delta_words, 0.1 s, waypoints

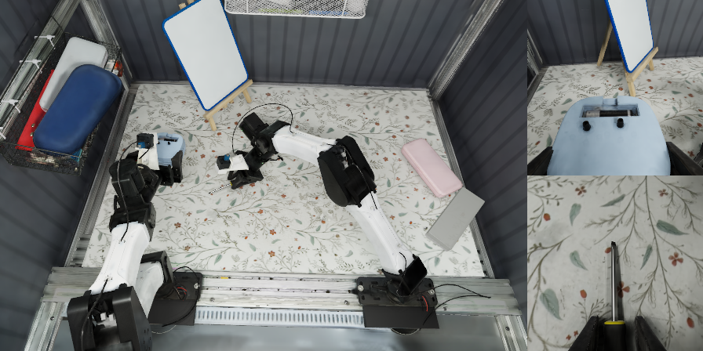R -87 871 489, -63 72 -28, -39 1 92, 28. L -264 713 487, 11 28 95, 99 1 -12, 88. Camera 885, 1 86 51, 100 -1 0

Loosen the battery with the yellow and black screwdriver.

R left 1 up 1 cw 1 close 2 L right 0 tipaway 0 close 41
